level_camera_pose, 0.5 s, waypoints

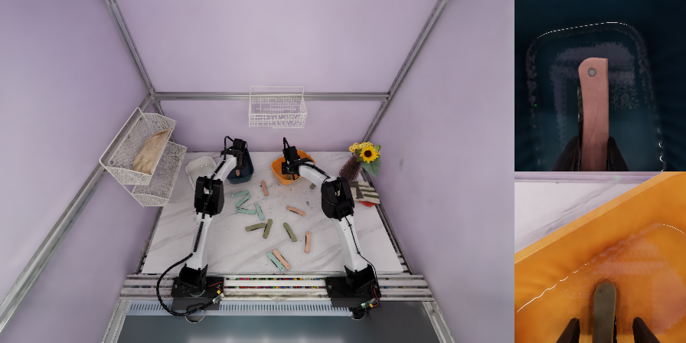R 180 848 705, 1 79 61, 100 -2 1, 42. L -117 834 718, -7 86 51, 100 2 10, 23. Camera 885, 0 78 63, 100 0 0
R545712426501579561600498501042 L471709429493586551600502510023

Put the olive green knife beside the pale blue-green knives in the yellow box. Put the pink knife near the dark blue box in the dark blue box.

R544688393491581559599499517042 L474695428496583555599499510042
